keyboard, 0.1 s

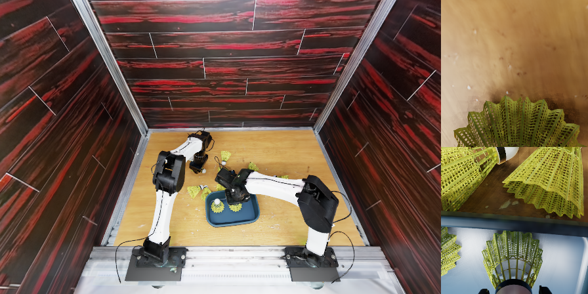R 57 810 344, -2 99 17, 98 -1 20, 33. L -142 860 550, -16 99 4, 37 3 93, 51. Camera 884, -2 77 63, 100 2 0

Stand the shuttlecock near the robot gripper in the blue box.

R> d2 r6 s1 z15 L> d7 r16 s7 k2 e1 l3 x5
